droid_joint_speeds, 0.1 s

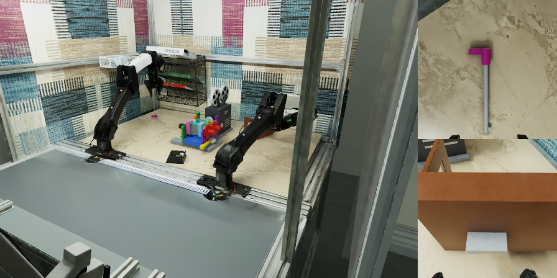R joints -18 153 143 -76 -61 -87, 538 -329 79, 29 82 -49, 94 -34 0, 61. L joints 8 140 155 -87 -7 -47, 512 402 168, 27 18 -95, 82 -56 13, 40. Camera -864 -705 576, 82 44 -37, 47 -88 0

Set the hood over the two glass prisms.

[0.05, -0.06, -0.10, 0.16, 0.03, 0.07, 0.34, 0.01, 0.00, -0.09, 0.11, 0.00, 0.01, 0.57]
